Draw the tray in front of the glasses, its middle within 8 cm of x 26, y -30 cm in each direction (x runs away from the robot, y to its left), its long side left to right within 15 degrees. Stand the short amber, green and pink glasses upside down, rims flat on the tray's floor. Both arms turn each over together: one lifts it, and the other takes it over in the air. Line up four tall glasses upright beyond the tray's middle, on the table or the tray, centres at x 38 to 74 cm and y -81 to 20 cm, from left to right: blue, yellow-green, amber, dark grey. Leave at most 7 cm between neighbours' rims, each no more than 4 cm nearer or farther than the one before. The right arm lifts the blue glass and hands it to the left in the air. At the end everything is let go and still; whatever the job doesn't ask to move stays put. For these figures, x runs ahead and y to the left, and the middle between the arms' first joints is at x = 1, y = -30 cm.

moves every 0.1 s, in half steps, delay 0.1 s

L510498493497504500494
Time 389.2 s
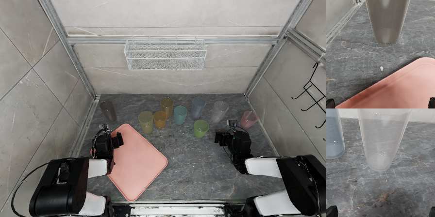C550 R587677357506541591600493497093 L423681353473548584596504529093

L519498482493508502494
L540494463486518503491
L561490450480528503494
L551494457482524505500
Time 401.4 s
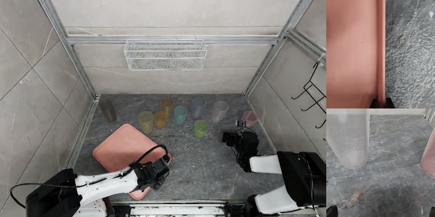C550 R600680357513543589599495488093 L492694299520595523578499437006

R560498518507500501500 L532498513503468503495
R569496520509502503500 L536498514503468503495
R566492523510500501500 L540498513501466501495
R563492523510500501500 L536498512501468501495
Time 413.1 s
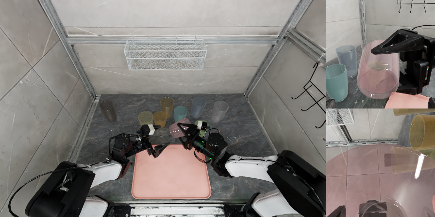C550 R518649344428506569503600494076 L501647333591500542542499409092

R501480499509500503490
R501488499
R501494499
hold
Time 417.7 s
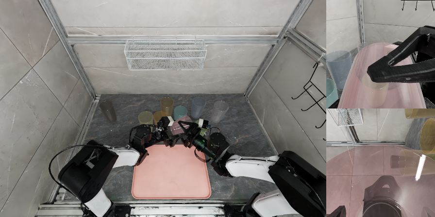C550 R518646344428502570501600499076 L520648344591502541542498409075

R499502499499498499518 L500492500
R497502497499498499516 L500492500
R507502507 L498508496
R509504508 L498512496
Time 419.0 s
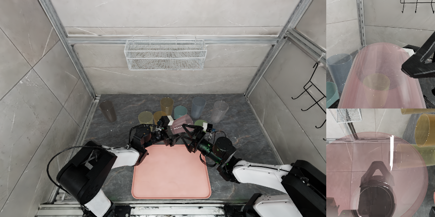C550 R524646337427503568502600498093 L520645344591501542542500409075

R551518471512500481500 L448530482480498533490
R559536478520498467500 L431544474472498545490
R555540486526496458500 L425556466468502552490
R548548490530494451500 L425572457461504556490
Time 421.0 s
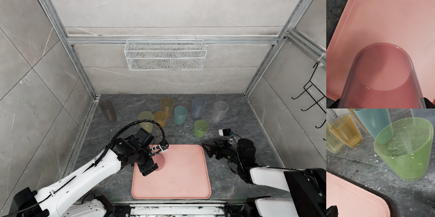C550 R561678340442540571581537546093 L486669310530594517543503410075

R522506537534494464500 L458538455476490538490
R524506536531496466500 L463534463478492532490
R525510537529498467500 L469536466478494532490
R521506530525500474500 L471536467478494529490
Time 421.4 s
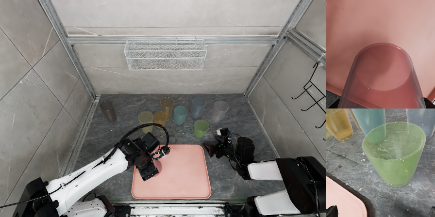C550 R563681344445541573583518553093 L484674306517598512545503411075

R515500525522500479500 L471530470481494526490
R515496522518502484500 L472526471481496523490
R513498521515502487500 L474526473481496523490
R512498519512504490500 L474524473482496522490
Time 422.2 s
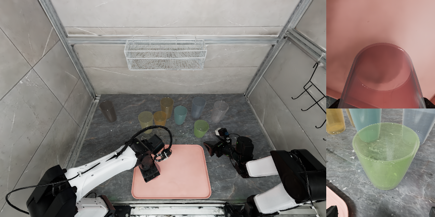C550 R565683346448540575583503555093 L483681305507600506546502411075

R507498510506504497500 L477506475486498515490
R506498508 L477506475486498515490
R503498506 L477506475486498515490
R502498504 L477506475486498515490
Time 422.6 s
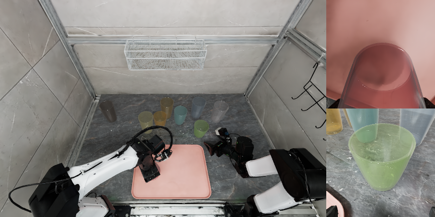C550 R566683347450540577584501554093 L483681305506600506546502411075

L477504475488498513490
L479502478489498512490
L482500481492498509490
L487500485493500507490
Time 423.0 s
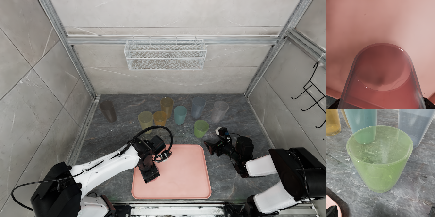C550 R566682348450539578584500554093 L482682304503600503546501411075

L491500489496500504490
L494500495
hold
hold
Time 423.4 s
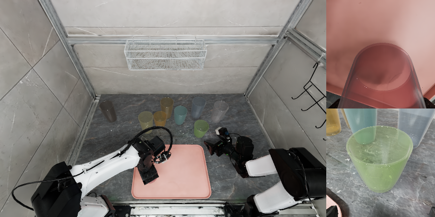C550 R566682348450539578584500554093 L480682302501600500547500412075

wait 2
R484508520 L501506501
R469516539 L501514501
R457522561 L501518501
R451518569 L500522500
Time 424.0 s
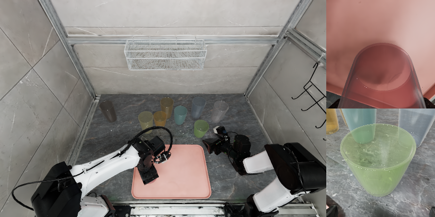C550 R564685352450540577584500555093 L480682302501600500547500412075

R468506552 L499520499
R475502545503504503500 L496520496
R476504540 L494518495
R474508539 L494516495499500501519
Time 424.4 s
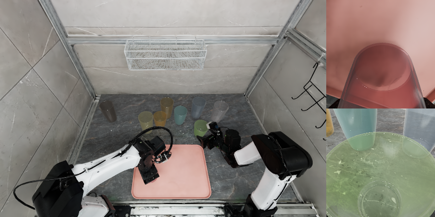C550 R559688361450540577584499555093 L481683303501600501547500412075

R476508532 L494516495499500501519
R486504517 L494514495499500501518
R490500507 L494512495
R494500500 L496494496500500497500
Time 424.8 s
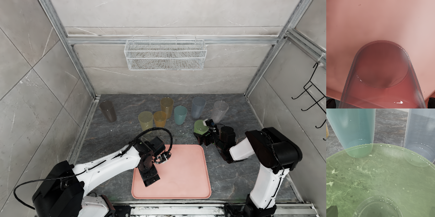C550 R556689366450540577584499555093 L480684303501600501547500412092

R496500499 L499478499504500493500
R494500497 L500446500508500483500
R494500497 L501418499513502474500
R496500499 L500426497511502477500
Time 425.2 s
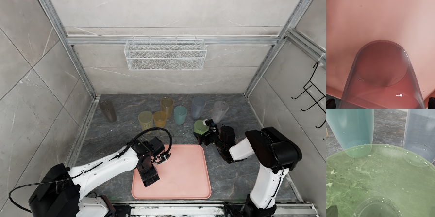C550 R556689366450540577584499554093 L480681303504600504547501412092

R497500500499502501460 L494428492510502471500
R500500500499502501460 L491430489513502466500
R500500500500500500460 L493434493517504456500
R500500500500500500460 L496444496520506453500
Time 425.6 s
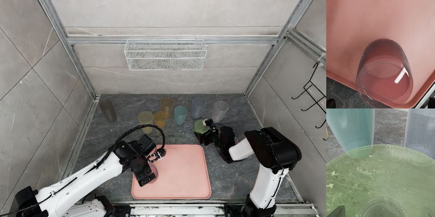C550 R555689366451540577584500554077 L479670303519597513548502412092

R500484497500500500460 L513460509517508453500
R501468496 L533462529520510450500
R498444490497500506490 L548454545527512445500
R494418486495500511490 L554448553529512442500
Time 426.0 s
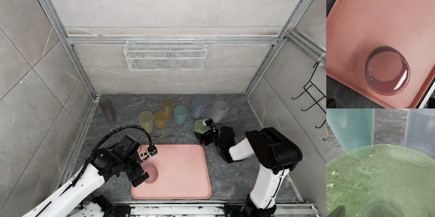C550 R555688365451541577585501553077 L477666304537591520550499413092

R480416481491502524490 L557440556533512441500
R469432474483500533490 L560434559535512439500
R458456469476500540490 L560432559536514438500
R458466466469500545490 L559426560540512436500
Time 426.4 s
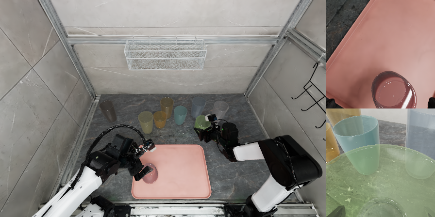C550 R553677364448537577585511552077 L482663310556578528549496413092

R455458466472502548490 L559422560542512435500
R455450466472502550490 L559416560543512436500
R455446466475502550490 L557414562543510436500
R458448466473502552490 L559416563543510436500
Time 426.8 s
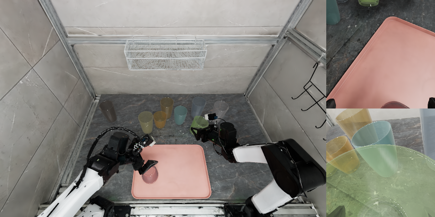C550 R546672360442536573581536546077 L488659318573558536547495412092

R458450466473502552490 L557420562543510436500
R458450466473502552490 L554416562547508435500
R457446467476502552490 L552408562549506436500
R458440469479502552490 L547400558552506436500
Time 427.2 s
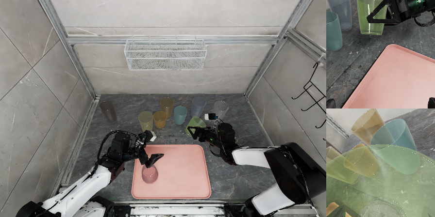C550 R539668356436532570571560536077 L494660326584536540546490412092

R458434472480502553490 L540394545552506445500
R460428473483504553490 L531394532549506453500
R461426474483506553490 L522400512544508465500
R464426474483508553490 L514412500536508476500
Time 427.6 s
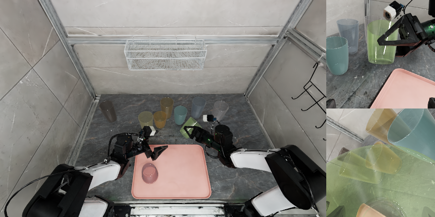C550 R532664352430527566555580525077 L499656334588515545546491412092

R467426477483508553490 L510430493529508483500
R470426480483510553490 L508448491522508488500
R471426481485510551490 L508456491520508491500
R475428482487510549490 L508460491517508491500
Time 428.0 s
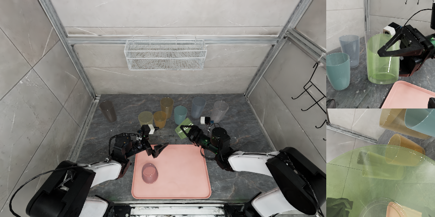C550 R525659348427520565536593512077 L500651335589506545545495411092

R483434486491510541490 L505468494514506494500
R490438490496508537490 L504476496510504495500
R494442492498508531490 L501484499507502498500
R497444492501508528490 L501490501
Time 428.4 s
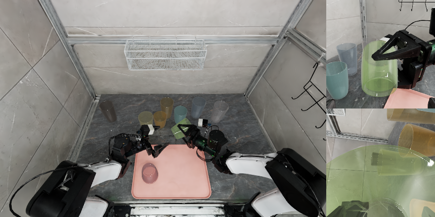C550 R520654346426513566518598501077 L500647334591501542542498409092

R495448490501506525490 L500494503
R497450492504506523490 L500494503
R498450493504506523490 L500494503
R497450492505506521490 L500494503
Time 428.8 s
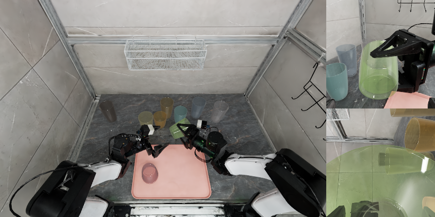C550 R518652344426510567510599496077 L501647334591501542542498409092

R500454494505504518490 L500494503
R504458496507504512490 L500496503
R507462498510504510490
R507462498512504508490
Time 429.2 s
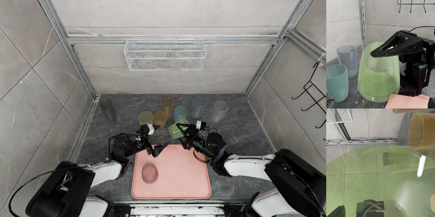C550 R517651344427508568505600493077 L501646334591500542542499409092

R507462498512502508490
R506464497511502505490
R506468497510502504490
R506476497509502503490
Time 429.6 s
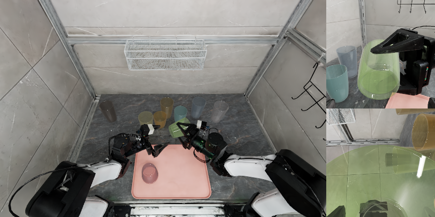C550 R517648344427505569503600495077 L501646334591500542542499409092

R504488498
hold
R500506500
R500504500
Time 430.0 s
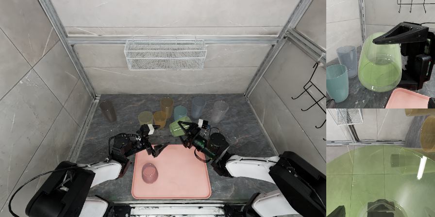C550 R518646344428502569501600498077 L501646334591500542542499409092

hold
hold
hold
hold
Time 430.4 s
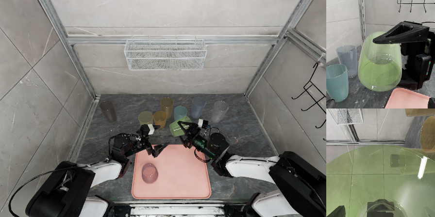C550 R518646344428502569502600499077 L501647334591501542542499409092

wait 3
L523498511
L545496523
L563498532
L561510540496496502500
L541516533496492502500
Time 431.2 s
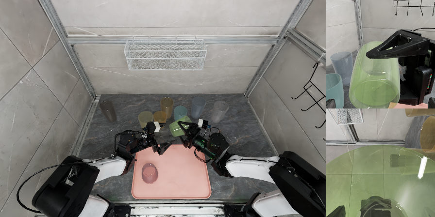C550 R518646344428502569502600499077 L509644336592499539539501408092

L532516530496492502500
L528514526496492502500
L528510526496494502500
L519512521496496502500
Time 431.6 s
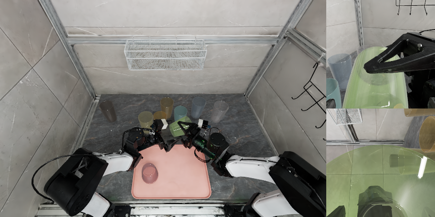C550 R518646344428503569502600499077 L516644340592499540540501408092

L513516518496496502500
L513520515494496503500
L516518515494498503500
L517514514
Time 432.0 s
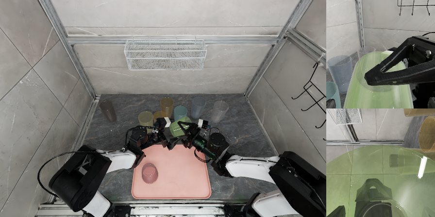C550 R518646344428503569502600498077 L518644341591499541541501409092

L516516515
L516518515496496502500
L513520512496496502500
L507518510
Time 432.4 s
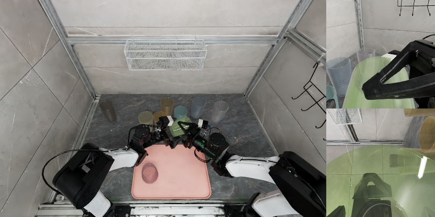C550 R518646344428503569502600498077 L521644342591499541541501409092

L503514508
L500512508
L500512508
L500514506496498502460
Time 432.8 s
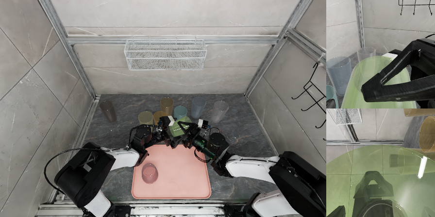C550 R518646344428503569502600498077 L521644343591500542542500409092

L500512506497500500460
L499506504497498500460
L500504500497502500460
L500504500500500500460
